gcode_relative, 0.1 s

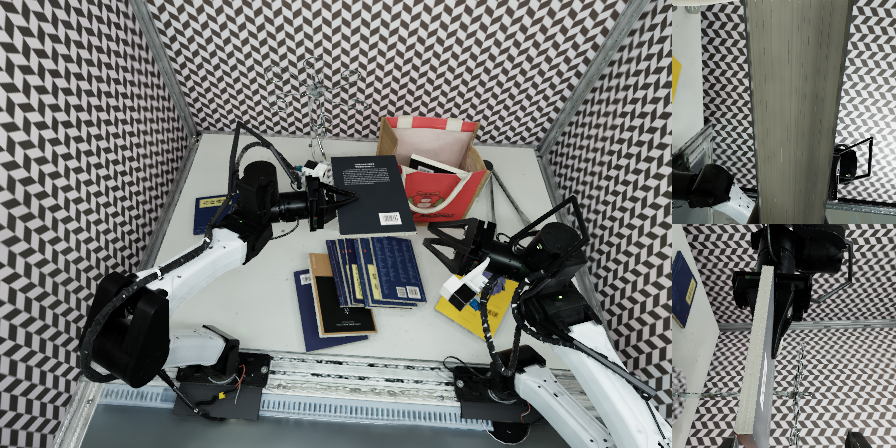R 181 -106 315, 34 94 -1, 2 0 100, 45. L 274 41 288, 24 -97 -6, 8 -4 100, 10. Camera -170 45 867, 55 3 -83, 6 -100 0

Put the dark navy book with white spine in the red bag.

T1 G91 G1 X-0.4 Y3.1 Z-4.1 A-0.2 B1.4 C0.7 S45.7
T2 G91 G1 X0.4 Y-0.6 Z0.7 A0.0 B0.0 C0.0 S0.1
